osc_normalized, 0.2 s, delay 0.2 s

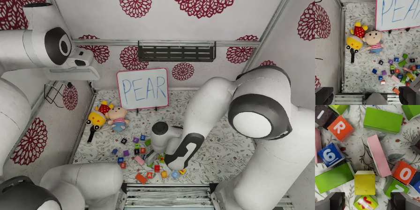R 204 46 54, 0 0 -100, 71 -71 0, 53. L 331 374 466, -1 0 -100, 1 -100 0, 78. Camera -125 62 888, 64 -1 -77, 0 -100 0

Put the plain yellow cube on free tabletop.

[0.000, 0.000, 0.000, 0.000, 0.000, 0.000, -0.38, -0.002, 0.001, 0.000, 0.000, 0.000, 0.000, -1.00]
